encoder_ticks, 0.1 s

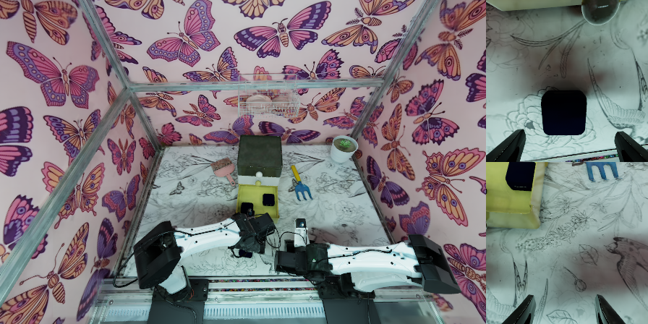R joints 81 71 41 -56 40 81, 137 -134 102, 64 -5 -77, -4 -100 4, 57. L joints -63 91 58 -51 -6 -52, 144 53 68, 14 -5 -99, -18 -98 3, 83. Camera -105 61 898, 63 0 -78, -1 -100 -2
2968,2861,2512,1412,2508,2967,57,1331,3086,2709,1468,1982,1452,83

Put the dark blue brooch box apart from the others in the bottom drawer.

2989,2911,2512,1434,2565,3063,56,1326,3087,2698,1467,1979,1451,83
